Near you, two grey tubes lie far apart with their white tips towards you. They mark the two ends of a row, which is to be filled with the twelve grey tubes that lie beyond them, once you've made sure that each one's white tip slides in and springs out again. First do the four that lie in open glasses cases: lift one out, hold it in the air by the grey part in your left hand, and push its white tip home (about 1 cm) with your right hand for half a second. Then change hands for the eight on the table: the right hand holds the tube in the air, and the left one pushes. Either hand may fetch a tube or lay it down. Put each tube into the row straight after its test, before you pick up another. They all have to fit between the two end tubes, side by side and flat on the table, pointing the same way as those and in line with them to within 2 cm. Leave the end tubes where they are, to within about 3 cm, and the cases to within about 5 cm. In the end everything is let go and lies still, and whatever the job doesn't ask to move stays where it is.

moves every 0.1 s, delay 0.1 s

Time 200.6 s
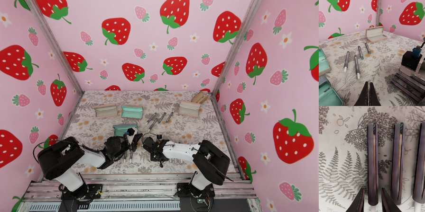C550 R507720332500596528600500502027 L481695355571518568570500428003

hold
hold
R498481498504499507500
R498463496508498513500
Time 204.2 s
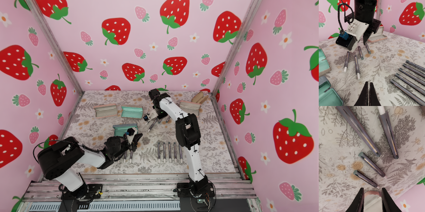C550 R510703398509595530451477584028 L481695355571518568570500428003

R504502508493483495500
R503502511494484496500
R503503508495487497500
R504505504494489497500
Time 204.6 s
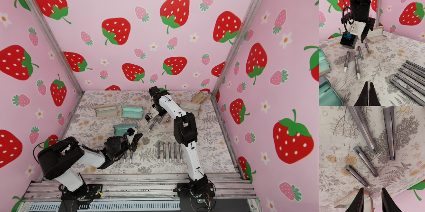C550 R510703403510595529437483576028 L481695355571518568570500428003

R503507502494489498500
R502508502495490498500
R503509502495490498500
R502509503495490498500
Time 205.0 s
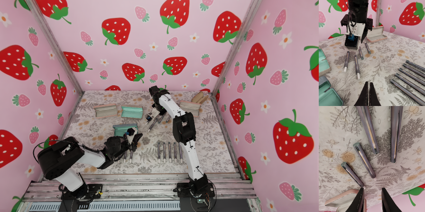C550 R510704404511596528429488569028 L481695355571518568570500428003

R502506503496492499500
R503504501496495500500
R503502499497497501500
R502501499497499501500
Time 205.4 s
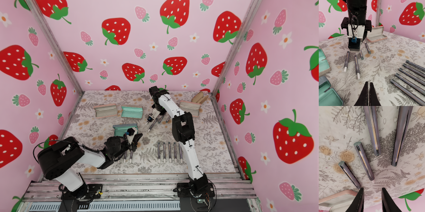C550 R511706405511596527423491564028 L481695355571518568570500428003

R502501499
R501501499
R502502498
R502502498
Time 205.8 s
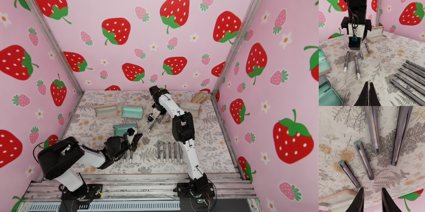C550 R511706406510596526423491563028 L481695355571518568570500428003

R501502498
hold
hold
hold
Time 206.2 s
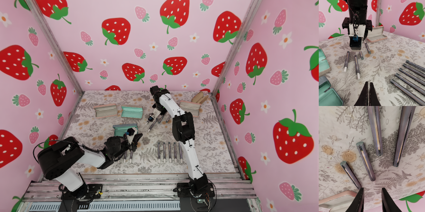C550 R511706405510597524423492563028 L481695355571518568570500428003

R502513502498500499500
R503523503497501498500
R504530503496501498500
R504521504497501499500
R502514505499501499500
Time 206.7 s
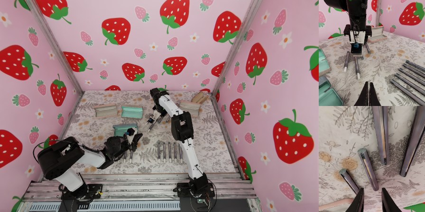C550 R512714405512597519423497564028 L481695355571518568570500428003

R501510506
R500510505500500500500
R501510504500501499500
R501510504
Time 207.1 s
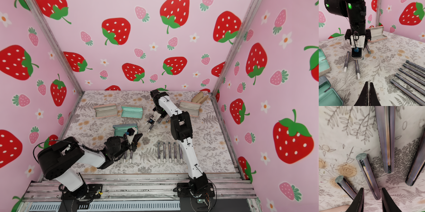C550 R513718405513598517424499565028 L481695355571518568570500428003

R501509505500501499500
R501507505
R502507506500501500500
R502506504
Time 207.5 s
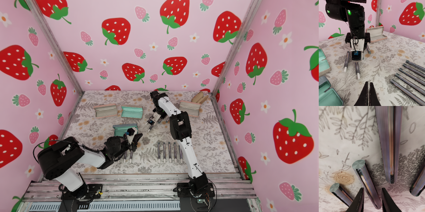C550 R513721406514598516424500565028 L481695355571518568570500428003

R502503504
hold
hold
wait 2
R500500501500500499472
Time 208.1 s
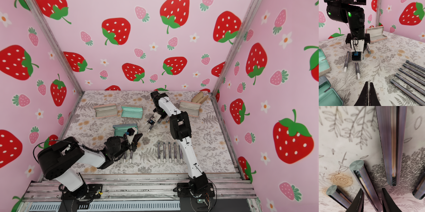C550 R513722407514598515424500565028 L481695355571518568570500428003

R500500501500500500472
R500500500500500500487
R500500499500500499487
R500500499500500499488
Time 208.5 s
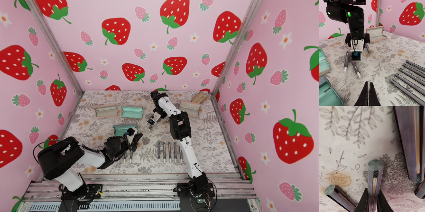C550 R513722407514598516424500565014 L481695355571518568570500428003

hold
R500485498502502501490
R499470498505503503490 L499500499
R499464498506504504490
R499461498506511506490
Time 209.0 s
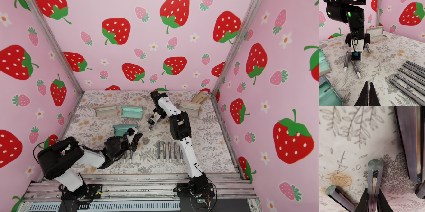C550 R513722407514598515424501565014 L481695355571518568570500428003

R497461500506518509490 L499500499
R496466498505524511490 L498500498
R496468497504527512490 L498500498
R496467496504529512490
